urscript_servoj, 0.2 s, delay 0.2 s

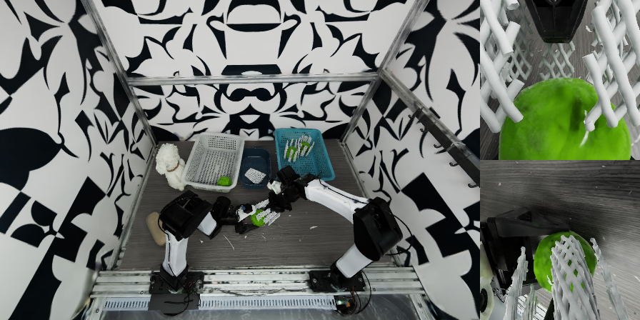R joints 31 94 65 -45 -30 31, 251 -55 100, -6 55 -83, 6 -83 -56, 8. L joints -33 114 29 59 45 20, 242 -4 25, 12 -93 -35, -99 -13 1, 65. Camera -127 63 907, 63 0 -78, -1 -100 0
servoj([0.5357, 1.6475, 1.1280, -0.7813, -0.5311, 0.5414]) # right
rq_move(232) # right
servoj([-0.5803, 1.9909, 0.4999, 1.0234, 0.7814, 0.3450]) # left
rq_move(73) # left

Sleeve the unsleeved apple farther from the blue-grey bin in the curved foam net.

servoj([0.5540, 1.6699, 1.0899, -0.7389, -0.5382, 0.9252]) # right
rq_move(233) # right
rq_move(90) # left
